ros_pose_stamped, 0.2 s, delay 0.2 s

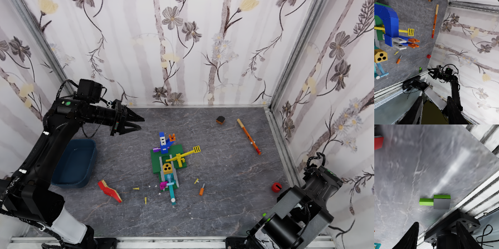R 110 -431 87, -8 19 -98, -85 -52 -3, 46. L 336 107 348, 15 -86 -49, 33 -42 84, 29. Camera -128 -65 903, 64 0 -77, 0 -100 0
right_pose: {position: {x: 0.1098, y: -0.4313, z: 0.0875}, orientation: {x: -0.867, y: 0.487, z: 0.083, w: 0.064}}
right_gripper: {position: 0.0457}
left_pose: {position: {x: 0.3357, y: 0.1069, z: 0.3479}, orientation: {x: 0.842, y: 0.186, z: -0.022, w: 0.506}}
left_gripper: {position: 0.0289}

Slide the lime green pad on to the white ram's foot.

right_pose: {position: {x: 0.0987, y: -0.4283, z: 0.0742}, orientation: {x: -0.862, y: 0.491, z: 0.111, w: 0.059}}
right_gripper: {position: 0.0466}
left_pose: {position: {x: 0.3353, y: 0.1072, z: 0.3564}, orientation: {x: 0.834, y: 0.173, z: -0.018, w: 0.524}}
left_gripper: {position: 0.0282}
